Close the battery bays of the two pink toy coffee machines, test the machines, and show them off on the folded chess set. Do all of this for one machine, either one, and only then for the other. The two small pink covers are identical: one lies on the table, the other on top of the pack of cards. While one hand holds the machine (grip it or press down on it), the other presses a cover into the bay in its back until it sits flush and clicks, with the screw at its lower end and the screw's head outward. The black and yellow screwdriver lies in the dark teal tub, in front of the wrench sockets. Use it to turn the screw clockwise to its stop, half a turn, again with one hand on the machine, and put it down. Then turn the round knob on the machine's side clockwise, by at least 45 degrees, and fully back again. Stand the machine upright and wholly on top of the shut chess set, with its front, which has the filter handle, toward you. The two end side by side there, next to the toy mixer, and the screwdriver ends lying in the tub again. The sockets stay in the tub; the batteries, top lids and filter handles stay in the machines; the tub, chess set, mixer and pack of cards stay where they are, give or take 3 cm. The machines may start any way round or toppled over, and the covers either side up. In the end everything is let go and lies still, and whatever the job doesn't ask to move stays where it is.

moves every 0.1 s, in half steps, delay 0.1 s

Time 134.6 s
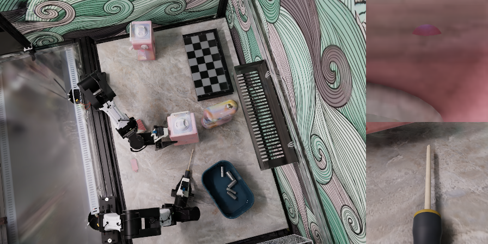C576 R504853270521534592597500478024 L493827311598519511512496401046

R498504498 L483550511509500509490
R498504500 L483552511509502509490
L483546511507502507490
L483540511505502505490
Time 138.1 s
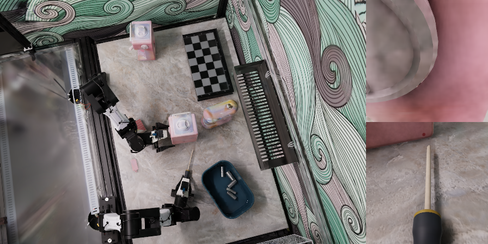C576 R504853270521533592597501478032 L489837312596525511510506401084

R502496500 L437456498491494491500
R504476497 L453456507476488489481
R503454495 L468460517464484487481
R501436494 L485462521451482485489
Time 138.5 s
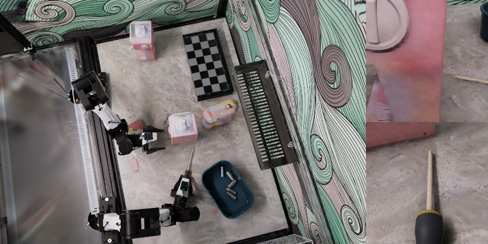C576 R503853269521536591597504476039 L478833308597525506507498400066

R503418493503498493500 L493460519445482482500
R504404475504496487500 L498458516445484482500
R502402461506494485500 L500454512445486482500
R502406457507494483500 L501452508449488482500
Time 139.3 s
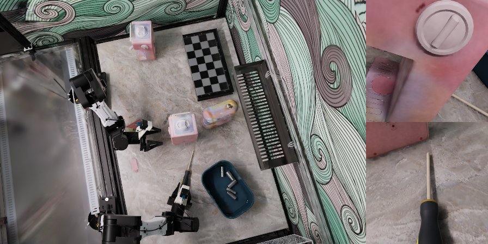C576 R500842261521541589596510472039 L477829311598519506513457411065

R514448510512490476500 L497448509434486480500
R518446509512490474500 L498450510432486480500
R515450508511492478500 L498450510432486480500
R513462508509494480500 L496452511432488480500
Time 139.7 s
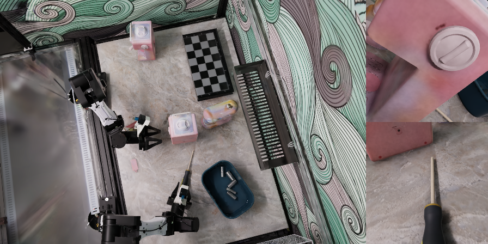C576 R501839261521538590596507475039 L476826311599515505514436424065

R507478505506496489500 L496452513432488480500
R502494502 L496452513434488480500
L496452513434486480500
L496454511432486480500
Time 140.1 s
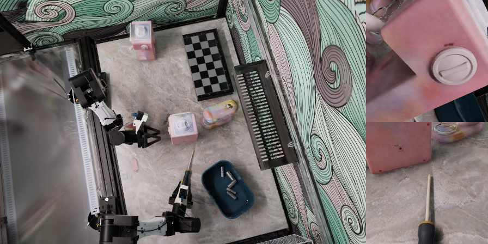C576 R502835262521533592597501477039 L475822312599509506511415448065

R500504500 L494458513434488482500
R500504500 L494462513434488482500
R500506500 L494466515437488483500
R500504498 L494466513437488483500
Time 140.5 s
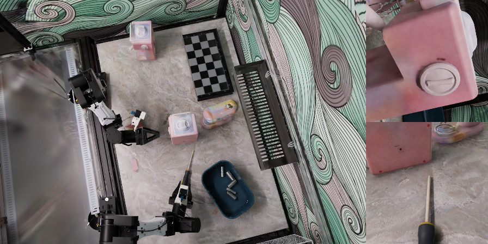C576 R502835262521533592597500477039 L475817313600504508505403475065

R500504498 L496476513454490489500
R500504498 L498482510469492493500
R500504500 L500488510481494495500
R500504500 L499488508487494496500
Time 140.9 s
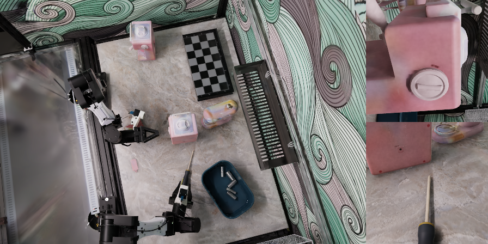C576 R502835262521533592597500477039 L474816314600502509503400490065

R500504500 L499488508491496495500
R500504498 L499490508493496497500
R500504498 L499492506495496497500
R500504500 L501494504
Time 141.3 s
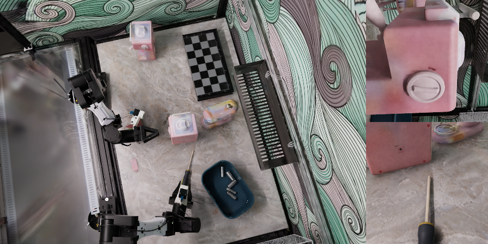C576 R502835262521533592597500477039 L474815314599501511501400495065

R500504500 L500496502
R500504500
R500504498
hold
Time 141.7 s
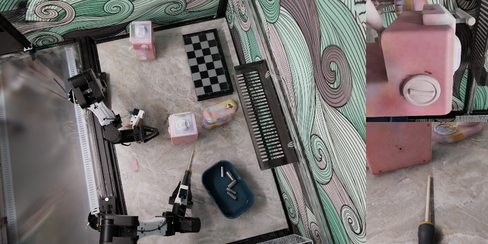C576 R502835262521534592597500477039 L474814315599500512500400496065

hold
L519506503
L535508507
L535508505
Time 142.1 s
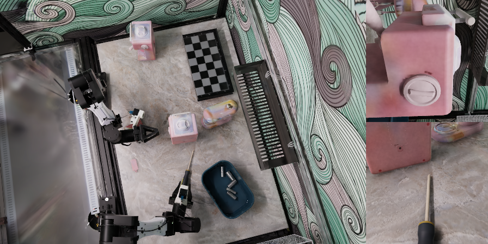C576 R502835262521534592597501477039 L475815316599500513501400495065

L538504500498502502500
L535500493496506501500
L535500493496506501500
L527502494498506502500
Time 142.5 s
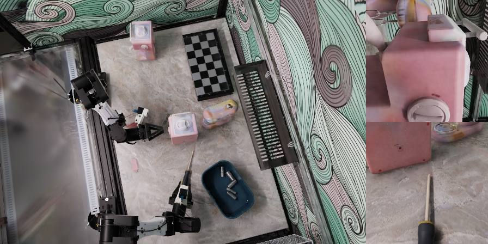C576 R502835262521534592597501477039 L480815318599501515501400494065

L523504490498506502500
L523502488498506500500
L521502491
L521502493
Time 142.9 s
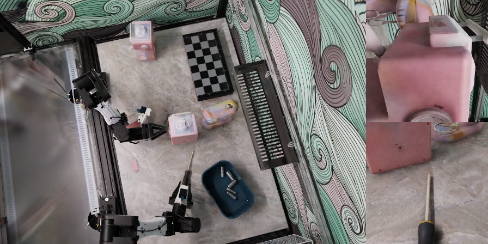C576 R502835262521534592597501477039 L483816318599501514502400493065

L521498493
L519494491494504499500
L517494491496504499500
L513498492
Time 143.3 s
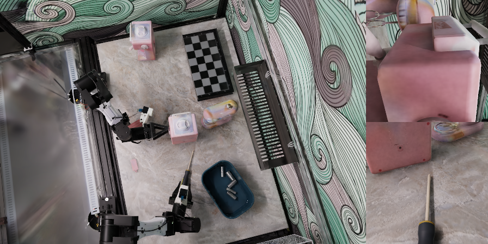C576 R502835262521534592597501477039 L484816318599501514502400494065

L513498492496504501491
L513498492496502501491
L511498492496502501479
L511498494496502501483
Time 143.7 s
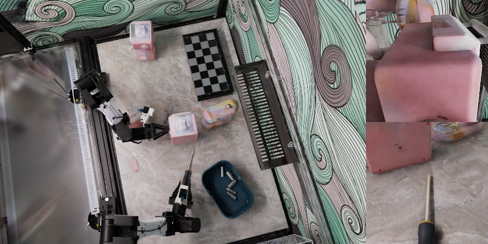C576 R502835262521534592597501477039 L485816318599501513502400494053

L511500494496502501460
L511498494496502499460
L510506497500504502468
L508506499500504502468
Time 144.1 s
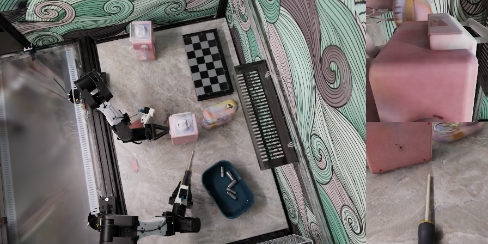C576 R502835262521534592597501477039 L485815317599501513501400495033

L508506499500502502468
L508506499
L508506499
L506506499
L504508499
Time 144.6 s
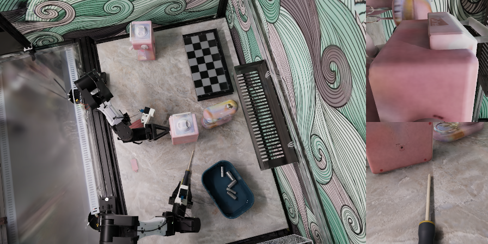C576 R502835262521534592597501477039 L486815317599501513501400496033

L504508501
L502508502
L500508502502500502476
L496502501
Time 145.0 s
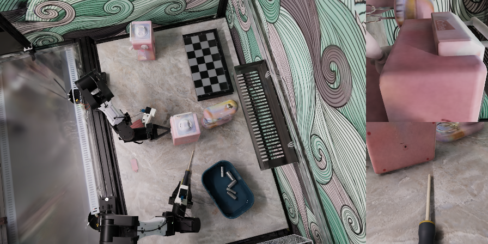C576 R502835262521534592597501477039 L487816317599502512502400496000

hold
hold
hold
hold
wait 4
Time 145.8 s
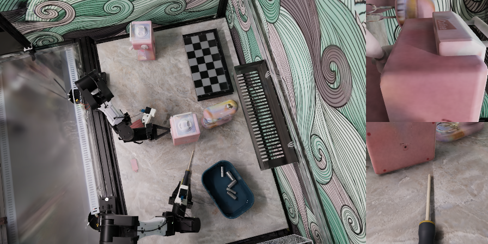C576 R502835262521534592597501477039 L486816317599502512502400496000

hold
hold
L500498500500500500540
L500498500500500500540
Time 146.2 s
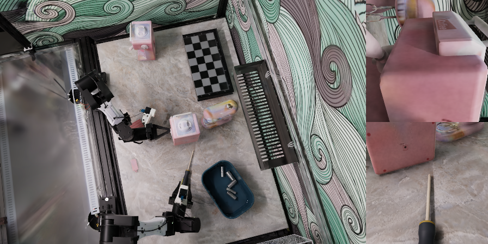C576 R502835262521534592597501477039 L486816317599502512502400495015

L502498500500500500540
L502496500498500498516
L502496500498500498508
L502496500
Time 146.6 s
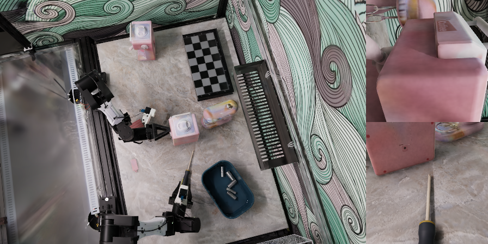C576 R502835262521534592597501477039 L486817317599502512503400495054

L502496500
L502496500
hold
hold
L486498498
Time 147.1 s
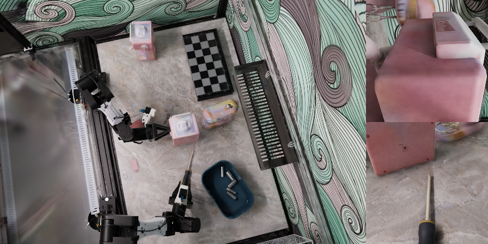C576 R502835262521534592597501477039 L486816317599502512502400495054

L473498496
L463498496
L469498499
L472494502498498498510
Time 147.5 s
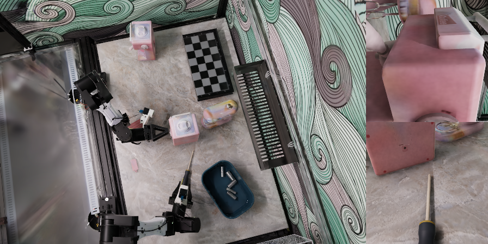C576 R502835262521534592597501477039 L483817316599502511503400494054

L477488506498496498510
L472488504498498498506
L472486502
L474486504
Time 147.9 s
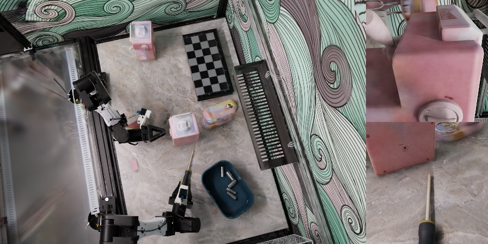C576 R502835262521534592597501477039 L481818315599502511503400493064

L474486504495496497500
L479486505495496497500
L483486507495496497500
L489488508
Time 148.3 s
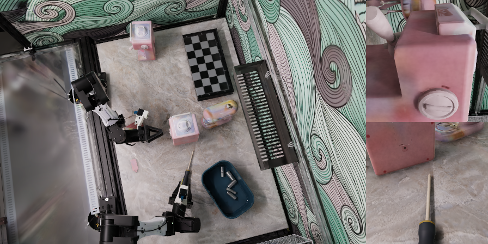C576 R502835262521534592597501477039 L478817315599501511502400494064

L491488507
L491490505
L492490503
L494490503
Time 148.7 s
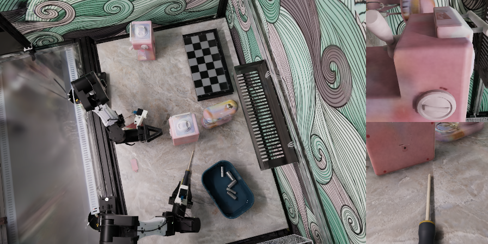C576 R502835262521534592597501477039 L477817316599501512502400494064

L496492503
L498496502
hold
hold
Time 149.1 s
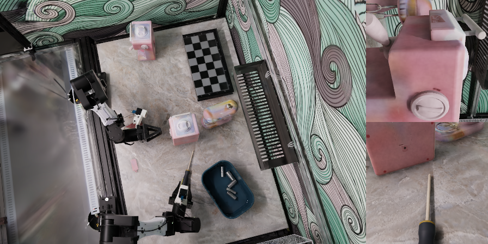C576 R502835262521534592597501477039 L477816316599500513501400496064

hold
L517500495500496500500
L533500493500492502500
L533500491500492502500
L537508492500490502500
L536518497503492504500
L536520497503492504500
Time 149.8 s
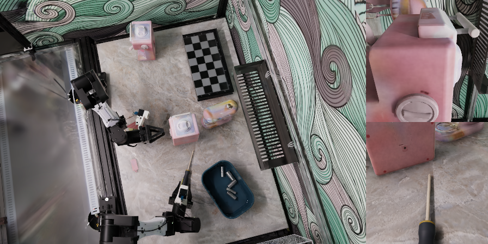C576 R502835262521534592597501477039 L481814314599500516500400497064

L532518499501494504500
L528516498
L522516497
L524518496
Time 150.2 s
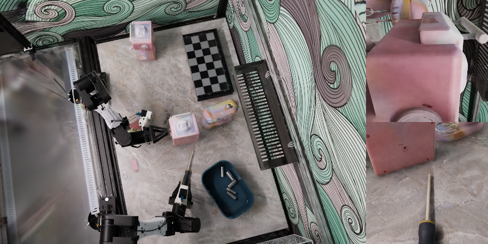C576 R502835262521534592597501477039 L484814315598500520501400497064

L526516496
L524516496
L519514493
L515516492
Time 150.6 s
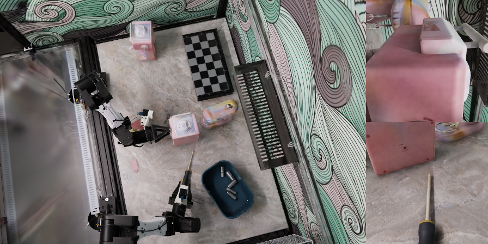C576 R502835262521534592597501477039 L486814316598501521501400496064

L515516490500502502492
L515516492500502502492
L515516492500502502479
L513512494500502502483
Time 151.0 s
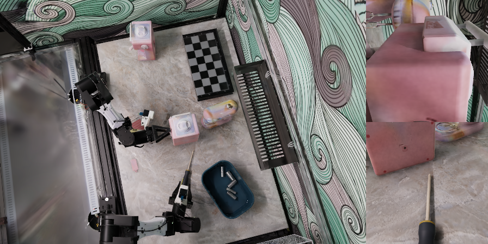C576 R502835262521534592597501477039 L487815316598501521502400496050

L510508497500502502460
L506510501502500502460
L504506501502500502467
L504506501502500502467
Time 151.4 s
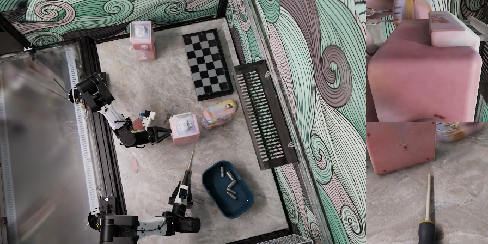C576 R502835262521534592597501477039 L488815315598501520502400497034

L504506501502500502467
L504506501
L504506501
L504506501
L502506502
L502506502
L500506502
L500506502
L500506502536500509490
L500506502569500516490
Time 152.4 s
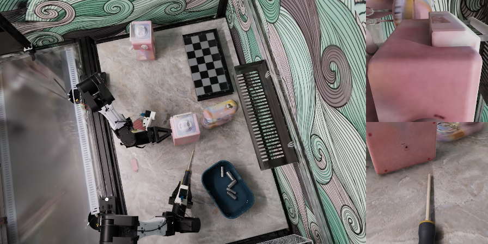C576 R502835262521534592597501477039 L488815315598501520502400497034

L500506502598502521490
L500506502613502525490
L500508502621502526490
L500508502626502527490
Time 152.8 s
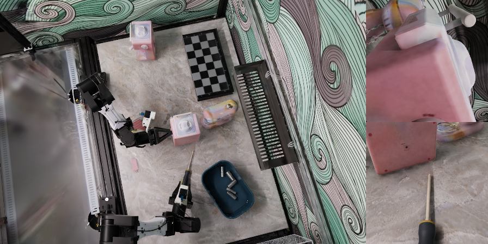C576 R502835262521534592597501477039 L488815314598501520509409459034

L500508502628500529490
L500508502630500529490
L500510502598500521490
L500510502565500516490
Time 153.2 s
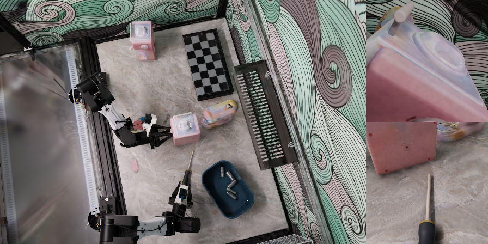C576 R502835262521534592597501477039 L489815314598501520517446418034

L501510504538500510490
L499510504523500507490
L499510504482500499490
L499510504444498490490
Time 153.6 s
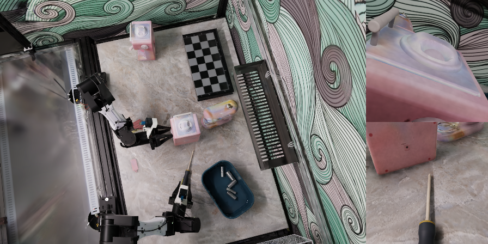C576 R502835262521534592597501477039 L489815313598501520518460410034

L499510504413498485490
L499510504394498480490
L499510504386498479490
L498510502381498478490
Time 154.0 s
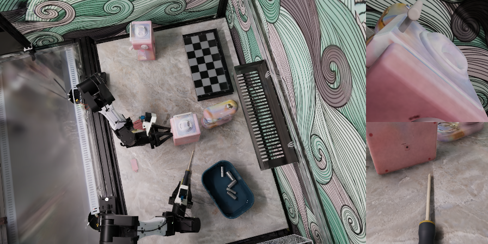C576 R502835262521534592597501477039 L489815314598501520514427434034

L498510502379498478490
L498508502379498476490
L498508502414500483490
L498506502448500490490
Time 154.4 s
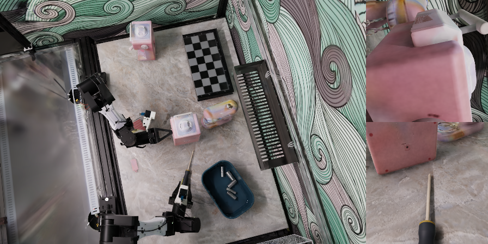C576 R502835262521534592597501477039 L489815315598501520503400491034

L498506502475500496490
L498506502488500500490
L498506502
L498506502
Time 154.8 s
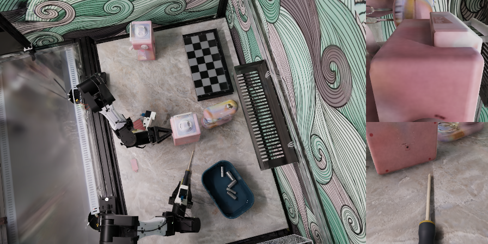C576 R502835262521534592597501477039 L489815315598501520501400500034

L498506502
L498504502
L498506502496500501522
L498504502496500501522
L498504502496500501520
L496496503
L496496503
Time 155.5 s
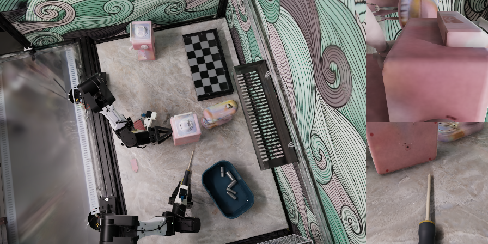C576 R502835262521534592597501477039 L489817315598502520502400502055

L496494503
L496494503
L496496503
L496496503
L473496496
L452494491
L444480492506506501472
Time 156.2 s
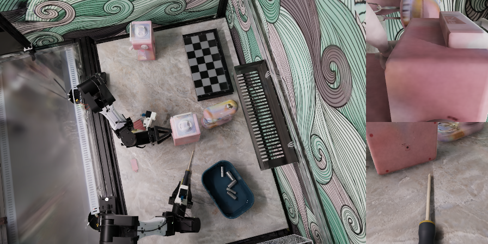C576 R502835262521534592597501477039 L486818315598503519503400500055

L446462492510514502472
L463448498517522505485
L475446496524528511500
L489454492533536515500
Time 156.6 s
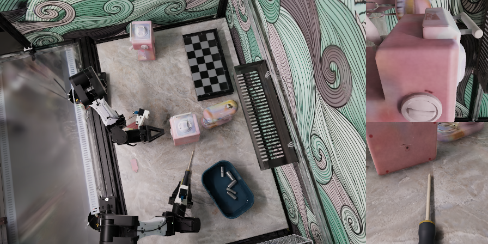C576 R502835262521534592597501477039 L479811315599504511504400495028

L495462491538540521500
L505472495544540524500
L512480500547538527500
L517484504547538529500
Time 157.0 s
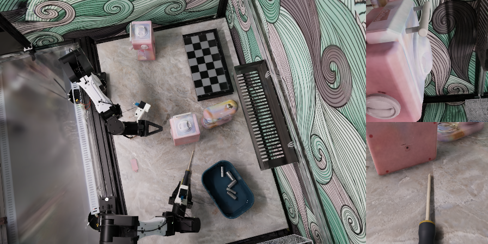C576 R502835262521534592597501477039 L480803317599512496511403479028

L521478503545538532500
L515470508541540532500
L508470515539542532500
L493474523536546535500
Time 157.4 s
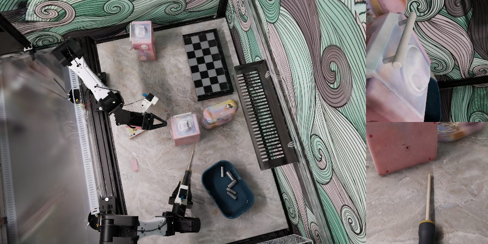C576 R502835262521534592597501477039 L484798321595528486520411460028

L484476531532548536500
L487482534529550534500
L491486532527550528500
L493494517521544521500
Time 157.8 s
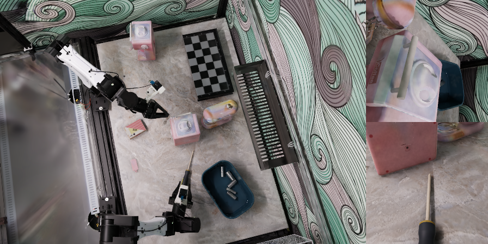C576 R502835262521534592597501477039 L486795331586546476527421445028

L497496505516540514500
L502490498511536506500
L512480500506530499500
L516478500505526495500
